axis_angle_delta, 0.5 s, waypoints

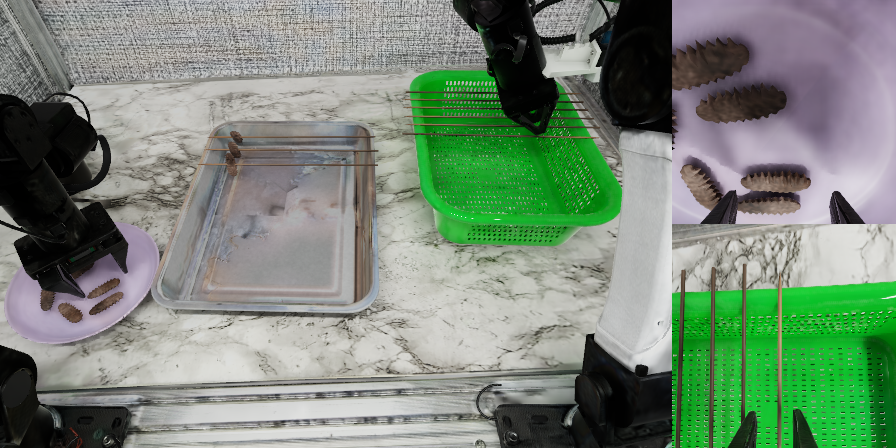R 402 -326 131, 5 -52 -85, -99 8 -10, 19. L 197 293 35, -1 -1 -100, 65 -76 0, 54. Camera -124 -39 500, 66 2 -75, 0 -100 -2

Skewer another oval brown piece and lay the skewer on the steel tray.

right position: -0.3 -0.7 0.0; rotation: -0.90 0.37 -0.21 2.2; gripper: 1.8
left position: -0.1 0.0 -0.1; rotation: 0.36 0.76 0.53 0.3; gripper: 5.4
